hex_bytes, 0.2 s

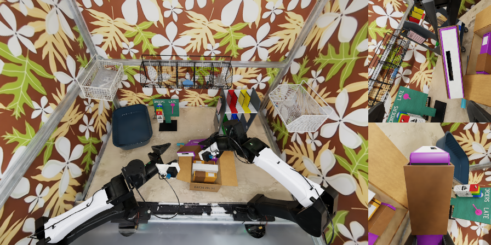R 90 631 372, -77 58 28, -34 -74 58, 22. L -53 605 316, 69 13 71, 29 85 -44, 89. Camera 880, 1 77 63, 100 -1 0

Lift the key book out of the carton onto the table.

7F580E8037E68087DDFFF8408188277F383C80E0F2
